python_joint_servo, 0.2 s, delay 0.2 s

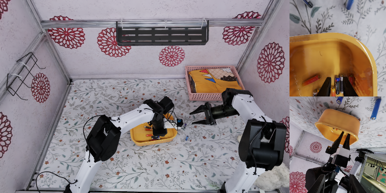R joints -8 106 82 -74 -59 57, 334 -207 175, 5 85 -52, -93 -16 -34, 39. L joints -46 132 109 -57 10 41, 320 -63 52, 1 -25 -97, -100 -4 0, 19. Camera -105 1 882, 63 3 -78, 2 -100 -3
right.servo_j([-0.143, 1.858, 1.429, -1.292, -1.028, 1.003])
right.gripper.move(0.039)
left.servo_j([-0.795, 2.302, 1.904, -0.993, 0.174, 0.714])
left.gripper.move(0.019)

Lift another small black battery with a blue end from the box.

left.servo_j([-0.796, 2.309, 1.850, -0.930, 0.171, 0.712])
